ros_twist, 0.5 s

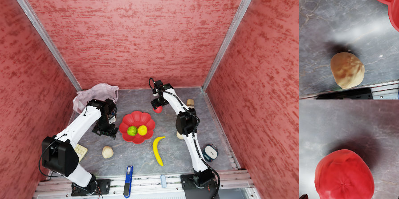R 499 -124 71, 17 6 -98, 41 -91 2, 85. L 240 220 149, -22 5 -97, -29 -96 2, 88. Camera -62 -17 865, 62 -3 -78, -5 -100 0

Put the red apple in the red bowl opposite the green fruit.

right_twist: {linear: {x: 0.002, y: 0.001, z: -0.012}, angular: {x: -0.01, y: 0.01, z: 0.01}}
right_gripper: {position: 0.086}
left_twist: {linear: {x: -0.002, y: 0.001, z: -0.001}, angular: {x: -0.01, y: 0.00, z: 0.00}}
left_gripper: {position: 0.090}
